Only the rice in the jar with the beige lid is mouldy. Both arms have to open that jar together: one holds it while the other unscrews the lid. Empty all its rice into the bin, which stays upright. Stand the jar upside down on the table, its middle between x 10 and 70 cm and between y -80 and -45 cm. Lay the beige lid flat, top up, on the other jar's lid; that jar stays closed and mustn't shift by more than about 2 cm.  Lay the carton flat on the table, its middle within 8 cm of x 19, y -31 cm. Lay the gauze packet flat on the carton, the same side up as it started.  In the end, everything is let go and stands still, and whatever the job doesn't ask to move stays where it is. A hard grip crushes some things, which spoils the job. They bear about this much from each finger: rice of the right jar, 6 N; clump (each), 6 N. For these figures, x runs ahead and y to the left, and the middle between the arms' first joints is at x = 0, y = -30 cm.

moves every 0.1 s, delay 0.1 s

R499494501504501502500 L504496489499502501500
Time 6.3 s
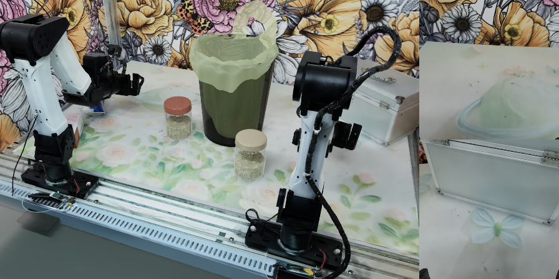C535 R589644475557534575580496440095 L433638538532525591594497467095

R498488502507501503500 L509492478499505502500
R497481503512502505500 L513487467498507503500
R496474504515502506500 L516484462498509504500
R495470505517502507500 L515489460496509505500
R494467505519502507500 L514496459494508507500
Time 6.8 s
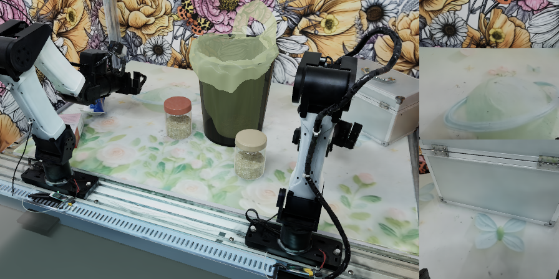C535 R588640476557530576579506439095 L439629527541523588591498459095

R494467504519502508500 L513502458492508508500
R495466504519502508500 L512503457492508509500
R496472503516502506500 L505508470492505508500
R496473503516502506500 L505508470492504508500
R496471503517501506500 L508506469492505508500
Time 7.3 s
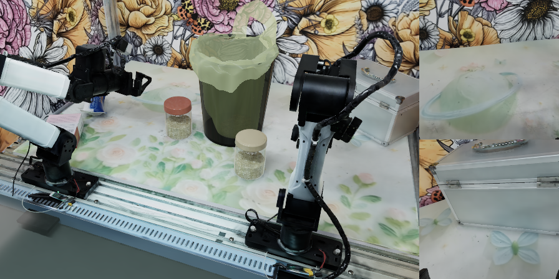C535 R586633477556523579576523439095 L444626512549530582586501448095

R496465502519502506500 L512496462494507508500
R497468501517502504500 L508489474497504505500
R496468501517501505500 L507488476497503505500
R496469500517501506500 L509491473496504506500
R495465499519501507500 L514490466496506506500
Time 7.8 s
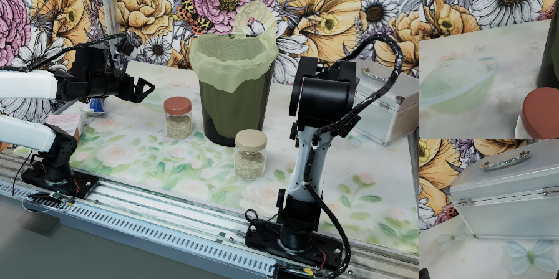C535 R585626477556515582573537443095 L451625498556538574578505438095

R496470500516501505500 L508489476497503504500
R496470499516501506500 L508488479497502503500
R496470498516501507500 L511490477497503504500
R495465497519501507500 L519488469497506504500
R497471498516501506500 L513490479497503503500
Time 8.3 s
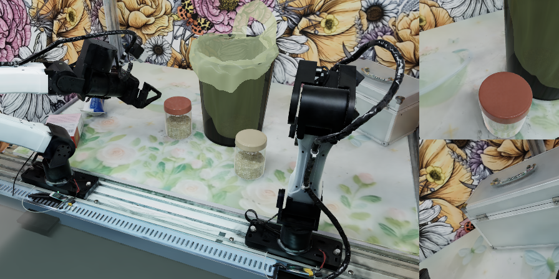C535 R583618477555507583569552450095 L459621484564543564568507427095

R497472498515500506500 L513491483497502503500
R496470497516500507500 L516492482497503504500
R494465496519500507500 L524490473497507504500
R495470497516500506500 L518490481498505502500
R496471496516499506500 L518491484498504502500
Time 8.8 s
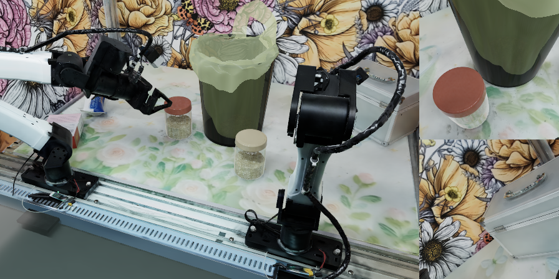C535 R581612476554499584565565459095 L468621473567552553557509419095

R496469495517499507500 L522494483497505503500
R494465494519499507500 L531491477497509503500
R495470495516499506500 L524490484497506501500
R495470494516499506500 L525494485497507501500
R495470493516498507500 L529495482496509501500
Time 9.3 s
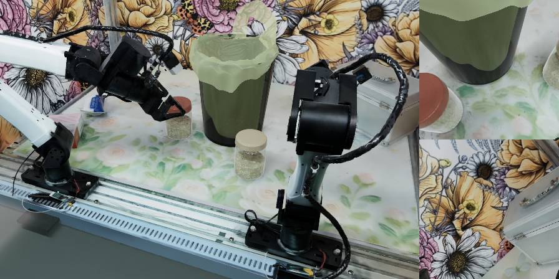C535 R580606475553492584559575470095 L477622467567558545549510414095

R494466492518498508500 L539496477495513502500
R495471493515498506500 L531494482496510501500
R495472493515498506500 L532494483496511500500
R495471493516498507500 L536494483496512500500
R493467491518497508500 L544497480495515501500
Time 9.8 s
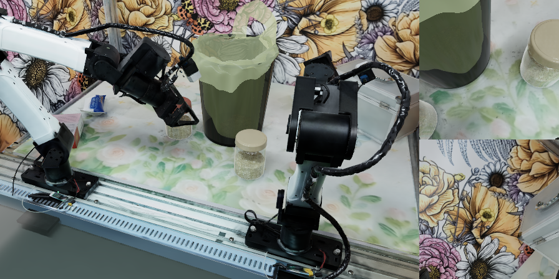C535 R578599473552485584553583482095 L488625461567566533538508408095

R495471492516498506500 L535496484496512500500
R495470491516498506500 L535496484497513500500
R495472491515497506500 L536496485497513500500
R494471490515497506500 L539497486497513500500
R495472490515497506500 L534499487497512500500
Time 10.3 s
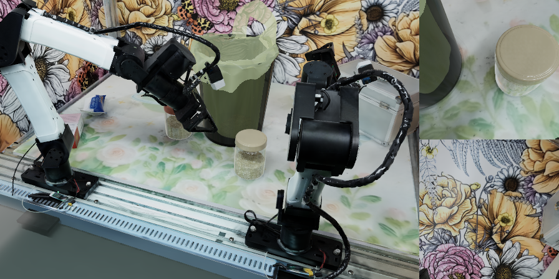C535 R577593471551477583546589496095 L501629456567571521525505403095

R496478493512498504500 L523496490498509499500
R497481494510498504500 L521493492498508498500
R497482495509498503500 L520493493498507498500
R496481494509498503500 L520494494498507498500
R496482494509499502500 L517496495499506499500
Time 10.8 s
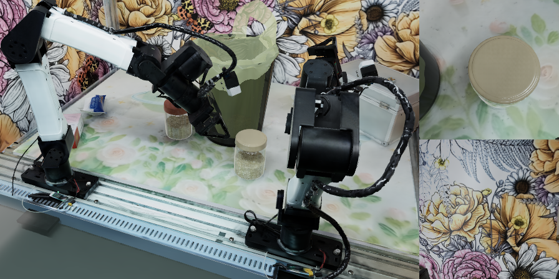C535 R576589470551473582541591504095 L508631453567573513516503401095

R496482495508499502500 L515496496499505499500
R497483495508499501500 L515495497499505498500
R498483494508499501500 L514495497499505499500
R498482494508499501500 L514495498499504499500
R498484494507499501500 L512494499499503498500
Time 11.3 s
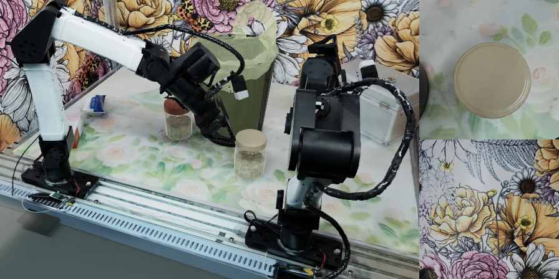C535 R575588469551471581539592509095 L512632452566574509511502401095

R498485495506500500500 L508494500
R498486496505500500500 L505495501
R498487497504500500500 L505494501
R498487497504500500500 L505494501
R498488497504500500500 L505494501
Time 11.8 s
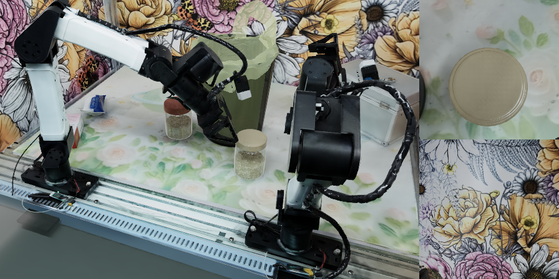C535 R575587468551470581538592511095 L513632451567574507510501401095

R499489498504500500500 L505495501
R500492499 L504496501
R500494499 L502498500
R500496499
R500498500
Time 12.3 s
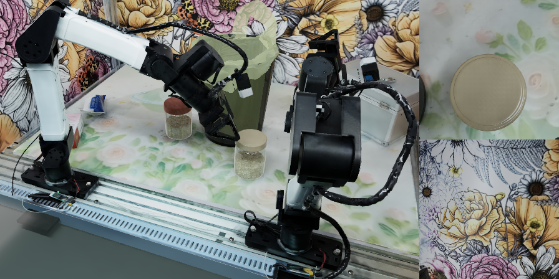C535 R575584468551467580538591513095 L514631452568573507509501400095

hold
hold
hold
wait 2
L506506501
L512513501
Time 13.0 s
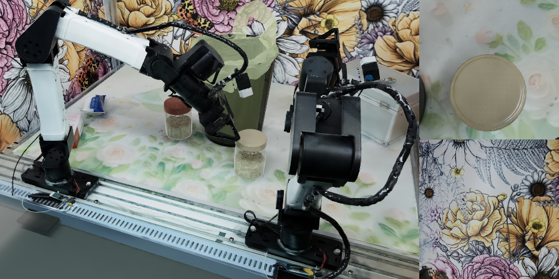C535 R575584468551466579538591514095 L514631452568573507509501400095

L520519502
L524521503
L528516503
L529511503
L524504503
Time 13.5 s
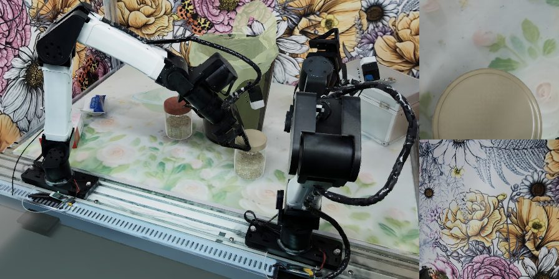C535 R575584468551467579538591514095 L523640453566575507509501400095

L516501502
L508500501
L503500500
L501501500500500500460
L500502500500500501460
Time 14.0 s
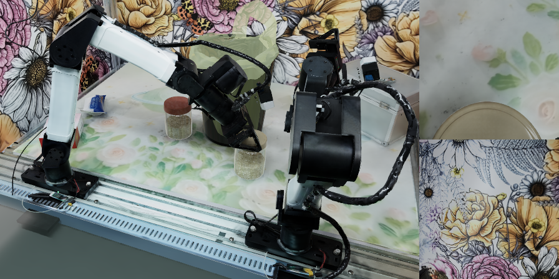C535 R575584468551467580538591514095 L528640453568573507509501400079

L499502500500500501460
L499502500500500501460
L499502500500500501460
R488500499501496501500 L497490500
R476499499502493502500 L496478500500500499490
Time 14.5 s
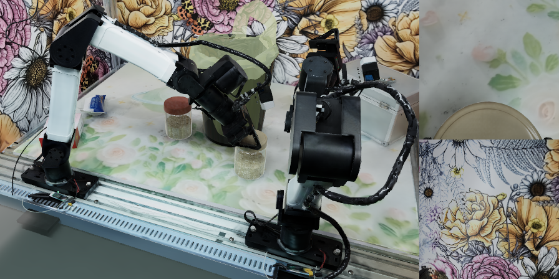C535 R574584468550467580538591514095 L528640453568573507509501400079

R465499496503489504500 L488465501500501495490
R463501493503488506500 L482454501500502489490
R466508492501489506500 L476443502500502485490
R468515491498489507500 L473437502501503479490
R470519490496489507500 L473436501501503475490
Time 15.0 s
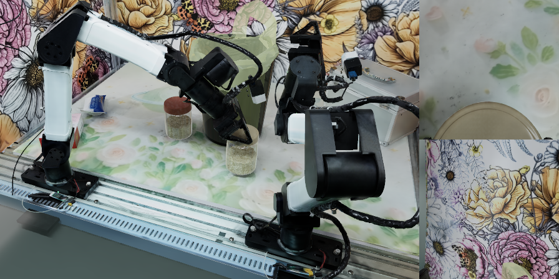C535 R557579466535461585529591530095 L520632454570572505508499400079

R472519488496489508500 L474441500501504474490
R473519488496489508500 L475441500501504473490
R473522490494488507500 L478439500501504471490
R473523491494488506500 L478436500502505470490
R473523492494488506500 L477434499502505470490
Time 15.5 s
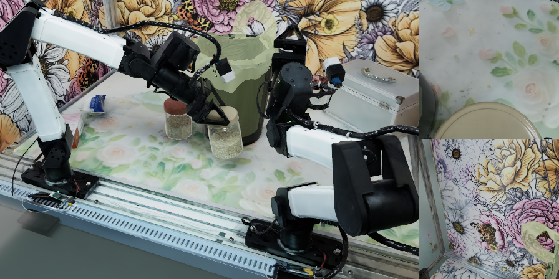C535 R544579460522461589513592537095 L506621455582557503506497400079

R471523493494488506500 L476433499502505469490
R472522493494488506500 L475435498502505469490
R472522494494489506500 L474436497503506470490
R473520493494489506500 L473436496503506470490
R472519493495489505500 L472436496503506470490
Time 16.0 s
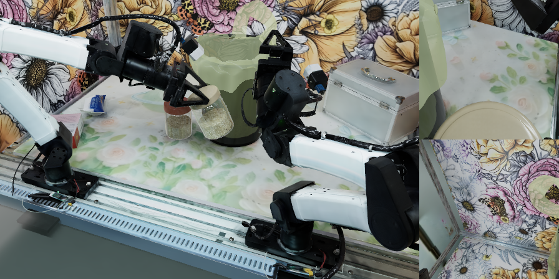C535 R530580455506463593496593538095 L495607457593536501503495400079

R473518493496489505500 L470436495503507469490
R473517494496489506500 L469436494503507469490
R473515494497489506500 L468437493503507470490
R472513494497488507500 L467437491503507470490
R472511493498488507500 L465437491503507470490
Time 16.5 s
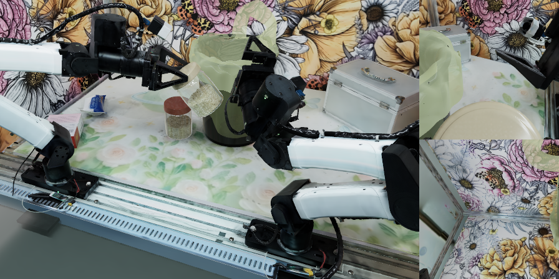C535 R516583452491465593481593533095 L483593459599512499500495400079

R472510493498488507500 L464439490504508471490
R468510493498486508500 L465442489504508472490
R464509492498484510500 L465444488505508473490
R473506494498487508500 L472454486505507478490
R476503491499488508500 L480464485505506483490
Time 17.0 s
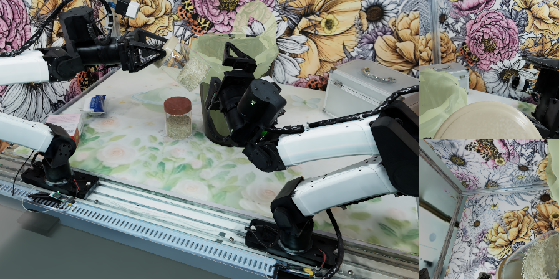C535 R501587450475468591469592524095 L472579461599488497496494400079

R480500489499489509500 L488473485505505487490
R478499487499488508500 L491480489505503490490
R481500490499490507500 L492483492505501491490
R489498494500494505500 L492484493504501492490
R491497494500495505500 L492484494504500492490
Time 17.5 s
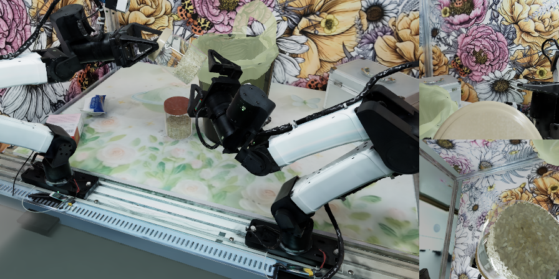C535 R493588446466467588459590518095 L471576458598484492491495401079

R492497494500495504500 L493485495504500493490
R492498494500495504500 L494487496504500494490
R492499495499496503500 L497491498503500495490
R492500495499496502500 L499496500
R492500495499496502500
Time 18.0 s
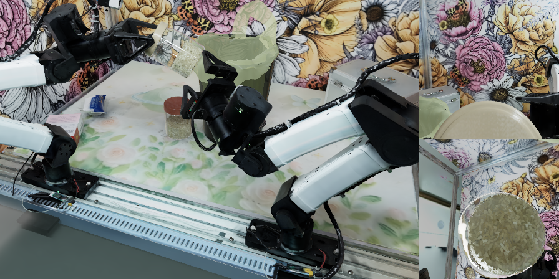C535 R490588444462466586455588514095 L469572457597477490490500401079

R494501496499497502500 L500501502
R496501497 L500502502
R498500499 L501502502
L501502501
hold
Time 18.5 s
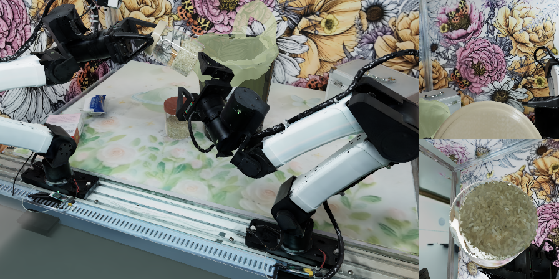C535 R488588443460466585453587512095 L469572457597476490490500400079

hold
hold
R497497509
R493493517
R486489527
R481488533
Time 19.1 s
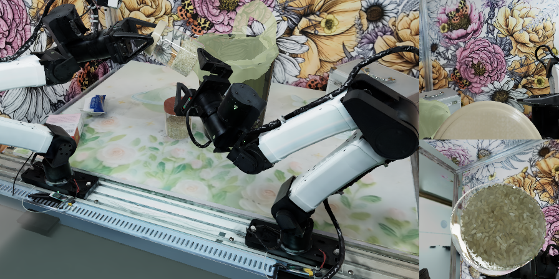C535 R487585447463465586451586514095 L469572457597476490490500400079

R482494525500496497500
R483496520500495497500
R484497517500495497500
R485497518500496497500
R487498516500496497500
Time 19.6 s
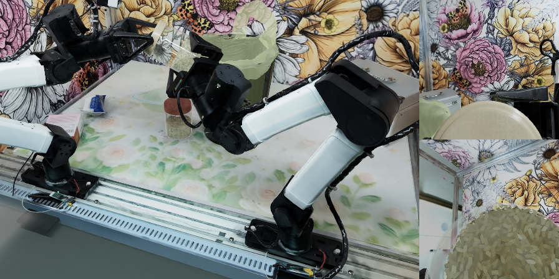C535 R482580458463465586451586514095 L469572457597476490490500400079

R491501509499497497500
R493503504499497497500
R495505501499497497460
R496505501499498497460
R499501501500499499460
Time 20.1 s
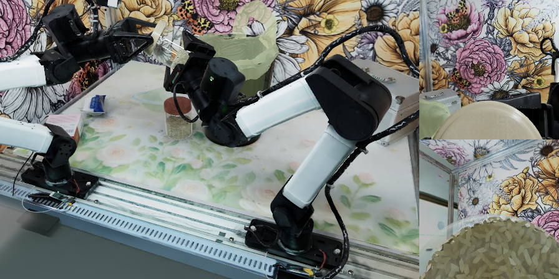C535 R480581460460467586452587512080 L469572457597476490490500401079

R499501500500499499460
R499501500501499499460
R499501500 L500501501493496502490
R500501500 L500501501486492502490
L501502504480488503490
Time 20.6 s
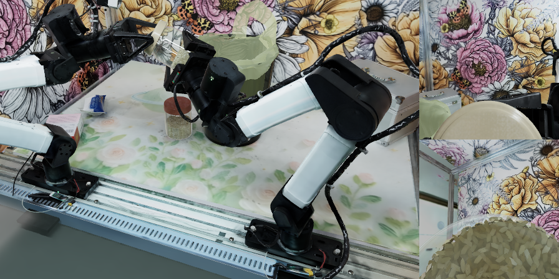C535 R479581460460466585452587511080 L469572457597476494493496400079

L501503506476486504490
R502501501 L501502507475486504490
R503502502 L502502508473486504490
R502502502 L501503508473486504490
R502502501 L500503508474486504490
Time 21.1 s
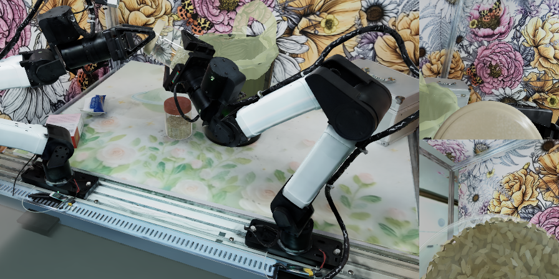C535 R479580460459465584451587512080 L469571457596479517510469405079

R501503501 L499504507474486505490
R501503501 L499504507474486504490
R501503501 L499504507474485504490
R502503501 L499504507475485504490
R501503501 L499504507475485504490
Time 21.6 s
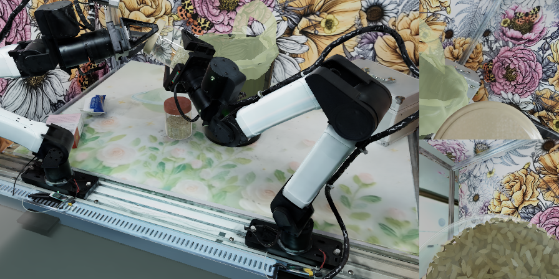C535 R479580460459465584451587512080 L469572458592491538527443422079

R501503501 L498504507475485503490
R501503501 L498504506475485503490
R500502500 L497504505475485502490
R500502500 L496504505475485502490
R499503500 L495504504475485502490
